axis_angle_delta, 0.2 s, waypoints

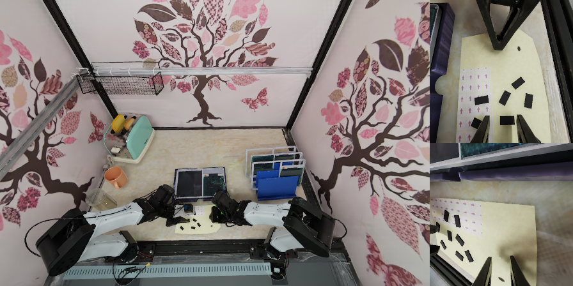R 138 -47 20, 15 52 -84, 8 -86 -51, 19. L 134 72 36, -1 -67 -74, -100 2 0, 29. Camera -127 -62 892, 64 0 -77, -2 -100 -1

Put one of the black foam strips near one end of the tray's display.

right position: 0.0 -0.2 -0.2; rotation: -0.83 -0.47 -0.30 0.6; gripper: 1.8
left position: -0.5 0.5 -1.7; rotation: 0.81 0.53 0.26 1.8; gripper: 2.8
